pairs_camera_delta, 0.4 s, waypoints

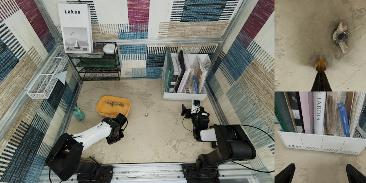R 369 99 912, 0 -62 78, 100 -4 -3, 89. L -141 314 856, -4 57 82, 90 -33 28, 4. Camera 891, -1 -62 -78

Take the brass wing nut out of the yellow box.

R: position x=+0 y=+0 z=+0 | L: position x=+2 y=-7 z=+2 rotation rx=+1.8 ry=-0.2 rz=-0.3 grip=-4
